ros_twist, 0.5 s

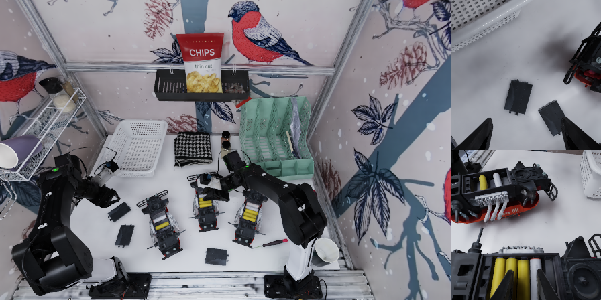R 293 21 124, -14 80 -59, 98 18 1, 22. L 272 379 159, 33 -21 -92, -49 -87 2, 70. Camera -117 -41 903, 64 -2 -77, 1 -100 3

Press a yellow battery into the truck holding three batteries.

right_twist: {linear: {x: 0.001, y: 0.009, z: 0.017}, angular: {x: -0.80, y: -0.16, z: 0.00}}
right_gripper: {position: 0.016}
left_twist: {linear: {x: 0.000, y: 0.000, z: 0.000}, angular: {x: 0.00, y: 0.00, z: 0.00}}
left_gripper: {position: 0.070}
